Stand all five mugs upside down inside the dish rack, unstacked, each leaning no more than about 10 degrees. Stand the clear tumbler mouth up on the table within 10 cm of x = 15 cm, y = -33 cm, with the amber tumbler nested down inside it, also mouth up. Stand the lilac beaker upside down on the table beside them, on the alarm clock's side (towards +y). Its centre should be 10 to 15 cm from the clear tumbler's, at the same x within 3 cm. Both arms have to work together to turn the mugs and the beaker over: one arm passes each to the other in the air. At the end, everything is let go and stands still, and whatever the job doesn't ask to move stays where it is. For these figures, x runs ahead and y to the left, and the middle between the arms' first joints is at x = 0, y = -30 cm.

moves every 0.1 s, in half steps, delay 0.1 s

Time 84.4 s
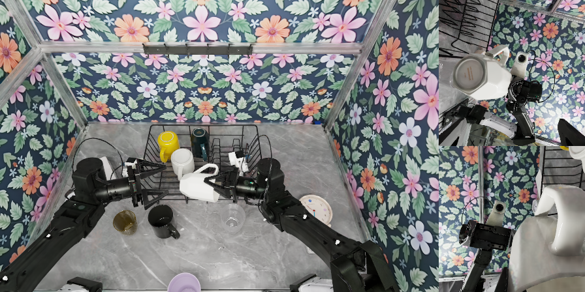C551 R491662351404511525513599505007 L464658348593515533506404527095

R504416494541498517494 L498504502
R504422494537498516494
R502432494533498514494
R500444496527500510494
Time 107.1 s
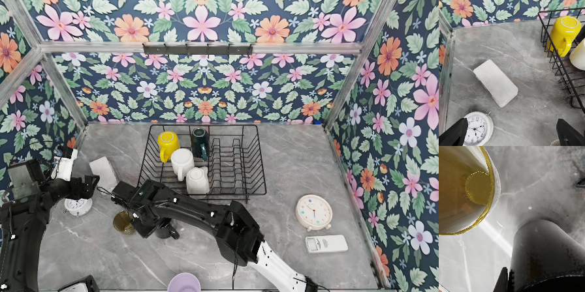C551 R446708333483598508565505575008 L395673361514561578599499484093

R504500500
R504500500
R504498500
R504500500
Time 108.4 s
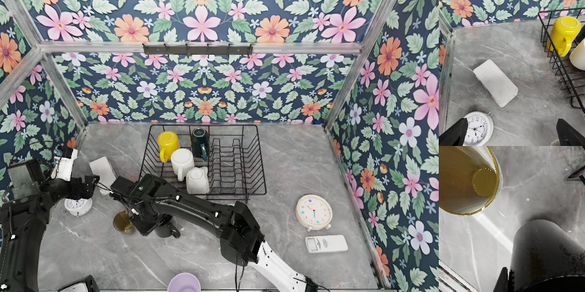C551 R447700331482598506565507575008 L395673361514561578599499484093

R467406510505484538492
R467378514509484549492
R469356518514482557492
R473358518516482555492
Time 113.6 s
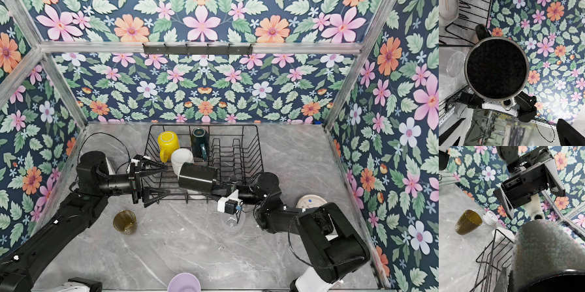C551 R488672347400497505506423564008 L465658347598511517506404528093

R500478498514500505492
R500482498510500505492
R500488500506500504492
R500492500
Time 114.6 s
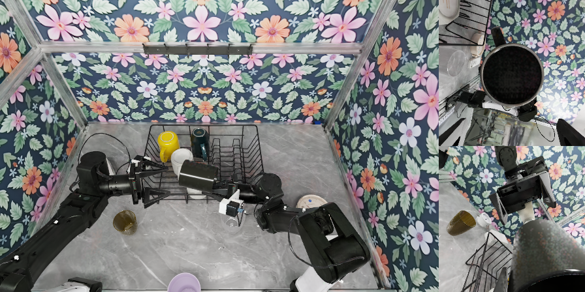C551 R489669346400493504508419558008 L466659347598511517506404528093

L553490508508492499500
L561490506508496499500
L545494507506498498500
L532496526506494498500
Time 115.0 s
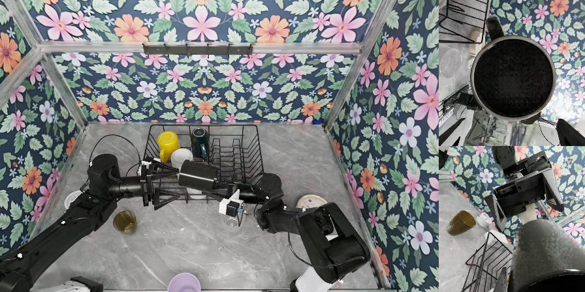C551 R489669346400493504508419558008 L475660345598512514508404527093

L525494538506492498500
L517490537506492498500
L518482535508494497500
L518476533510494497500
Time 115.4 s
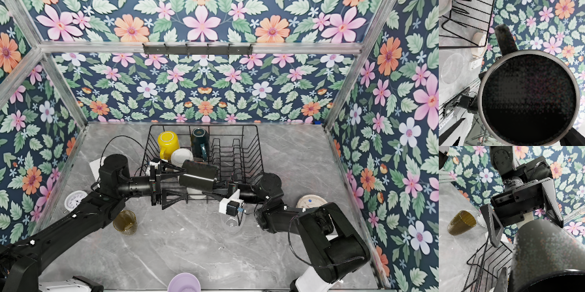C551 R489669347400494505508420559008 L478663348598513515508405529093

L520478535510494497500
L516480529508494497500
L516482527506494498500
R498498496 L516484525504496498500
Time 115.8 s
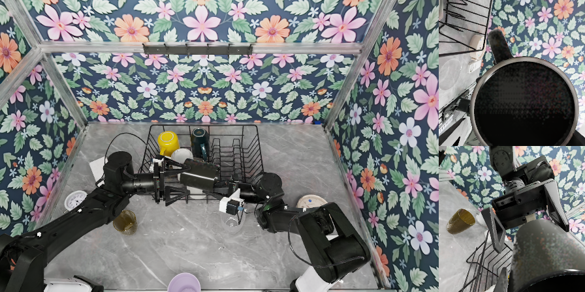C551 R489670348400494506509420560008 L480663351598512515508404527093

R498498494 L516488527
R497498492 L516490529
R497496490504496500492 L514490525
R495494488504494500492 L511488521
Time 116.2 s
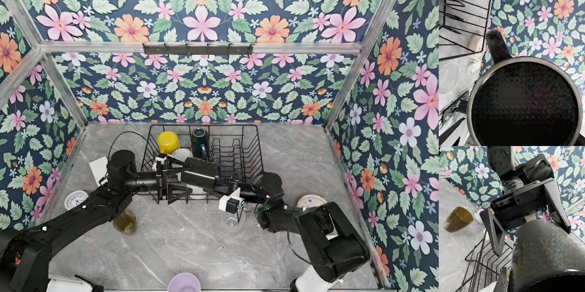C551 R490670349401494509510421561008 L482664353598512514508404526093

R495494486504494500492 L509488517
R495494486504494500492 L507486518500494500460
R495494486504494500492 L507488518500494500460
R495492488506494502492 L505498514496494502460
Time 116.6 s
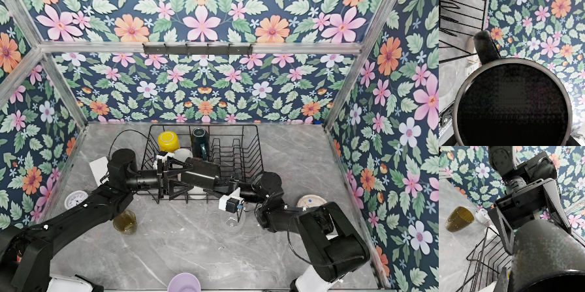C551 R490670349401494509510422561008 L482662353598511515507403524076

R495494486506494502492 L505500512496494500460
R495492486506494502492 L505500512496494500460
R495494486506494502492 L505500512496494500490
R495492486506494502492 L505500512496494500490
R495492486506494502492 L505500512496494500490
R495494486506494502492 L505500512496494500490
R495494486506494502492 L505500512496494500490
R495492486506494502492 L505500512496494500490
R495492486506494502492 L505500512496494500490
R495492486506494502492 L505500512496494500490
R495492486506494502492 L505500512496494500490
R495492486506494502526 L505500512496494500490
R495494486506494502526 L505500512496494500490
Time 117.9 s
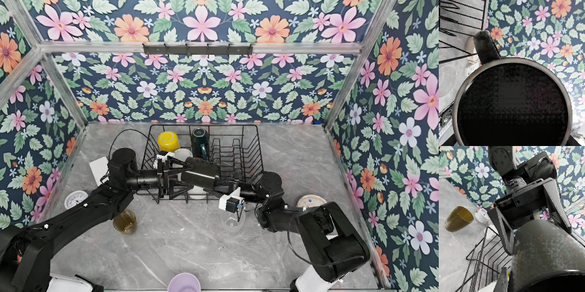C551 R489670349400494508510421560013 L482663353598511515507404526076

R497496488504496500520 L503498512
R504512504494504498500 L495482512508494499490
R504512506492504499500 L495480512510494499490
R504510506492504499500 L495480510510494499490
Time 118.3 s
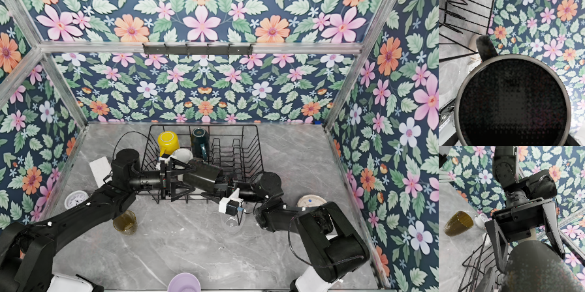C551 R488668347400492504508418556033 L483665353598513514508405531075

R516508495494500498500 L490484505508498499490
R527506486496494498500 L484488501506502502490
R553516486490496497500 L464496502501500508490
R572526491481496493500 L444504506497496514490
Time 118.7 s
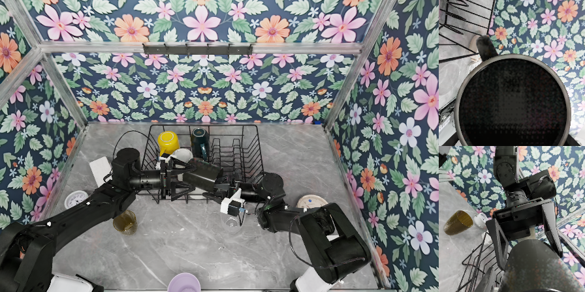C551 R491668346400492503508418556034 L483665354598515514510406531075

R560524494481498493500 L446506504497498512490
R550536503467504492500 L450498501503496522490
R543556513451512489500 L457484489508502530490
R541570517437520484500 L461462487517504537490
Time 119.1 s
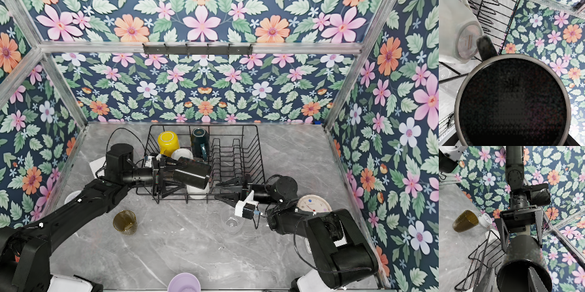C551 R500668343400494502506418557034 L474669360593529523519409537075

R537576520429526481500 L459450487521504541490
R527572510424528477500 L463456484519506545490
R521576509422530473500 L465466480515508547490
R519582507422534469500 L465476480511508549490
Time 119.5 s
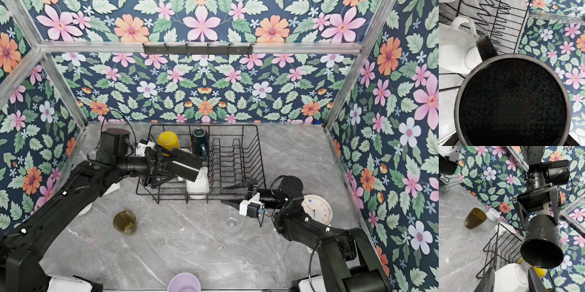C551 R503670342400502510506430571034 L467661363582548532540413528075

R520588507422534467500 L467484484507508550490
R520586505423534463500 L471492490505510550490
R520582503427534461500 L476494494506510552490
R520578499431532459500 L478498496505512550490
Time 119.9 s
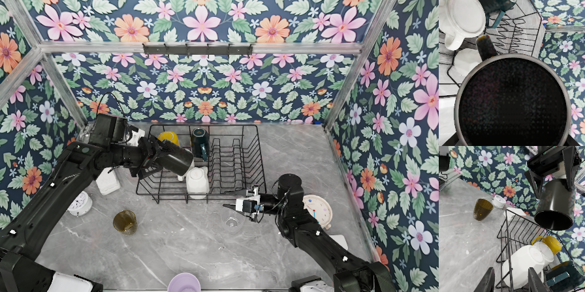C551 R505674341404517520509448585034 L461657366564567538563426524075

R524580492431532457500 L478500497505512550490
R525580490433532454500 L476510498505512550490
R529578488437532452500 L476520498503514550490
R531574484440530450500 L476524498501514550490
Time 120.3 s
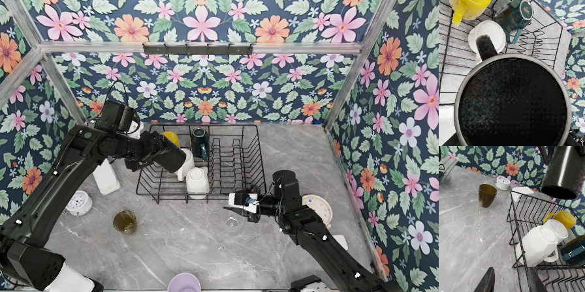C551 R506677340410537525511466593034 L456656368543580541582446520075

R533572482442530448500 L476524500499514550490
R535570480444528446500 L476522504499514550490
R537572479444530444500 L476520504499514550490
R539574477444530442500 L481520509503514548490
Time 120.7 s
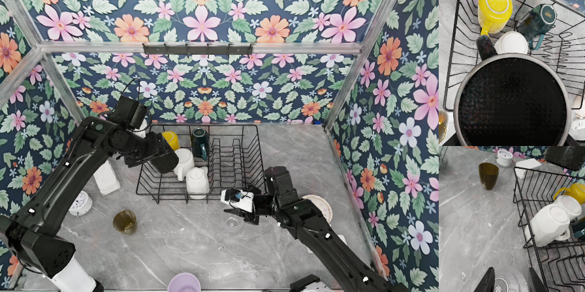C551 R506680339422557525514477596034 L452659371522589541594470515075

R542572475446530440500 L485520517505512546490
R544568473448528439500 L493534513505512540490
R546564473452526437500 L499546510502510534490
R548562471453524435500 L502556496496510524490
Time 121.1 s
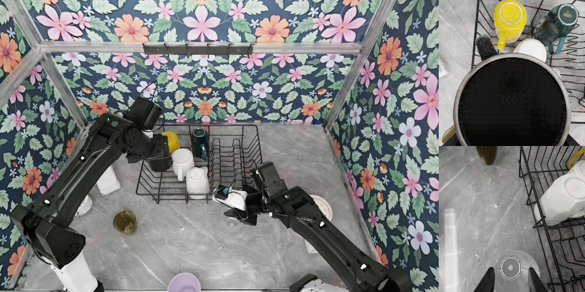C551 R507683337439577520518489598034 L450663374504590544599491510075

R550560469457524433500 L501564488491508519490
R550552473464520446500 L503552490491506513490
R552550470466520446500 L504534494494504506490
R552546470468518442500 L506516498
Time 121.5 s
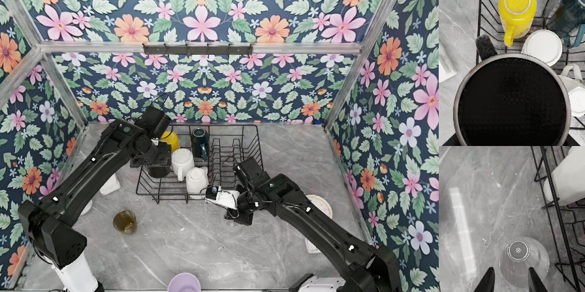C551 R509687336457589514522495598034 L450669373497591541600501507075

R542544473470514438500 L506514496
R539544477472514436500 L505516492494502498490
R543550479474512440500 L505516492494502498490
R543550481478512447500 L505514492494502498490
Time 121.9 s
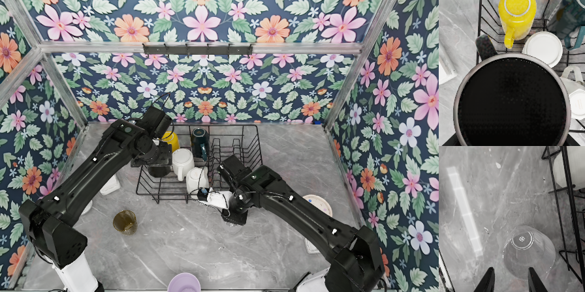C551 R507689335477597508522497598034 L449669373496591542600501507075

R545548481481510455500 L505510492
R543538481483510463500 L506506494
R539534483484508467500 L506504496
R537534481484506469500 L504502496
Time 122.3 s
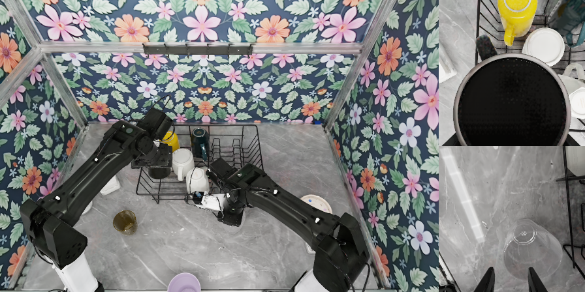C551 R508693335487599506523497597034 L450671373496591540600501507075

R535536480482506469500 L502502498
R537538479482506469500
R537532481482506471500
R537526481484506475500
